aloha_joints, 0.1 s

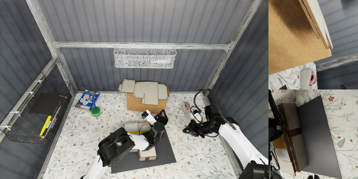R joints -3 82 63 -55 -34 16, 299 -218 165, 24 56 -79, -13 -79 -60, 0. L joints -53 126 70 49 -38 -70, 420 -89 150, 96 -27 -9, -3 -41 91, 59. Camera -84 62 902, 69 3 -72, 4 -100 0
[-0.930, 2.193, 1.215, 0.862, -0.663, -1.229, 0.64, -0.045, 1.439, 1.107, -0.955, -0.592, 0.271, 0.00]

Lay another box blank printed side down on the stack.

[-0.931, 2.196, 1.253, 0.931, -0.681, -1.234, 0.64, -0.045, 1.439, 1.107, -0.955, -0.592, 0.271, 0.00]
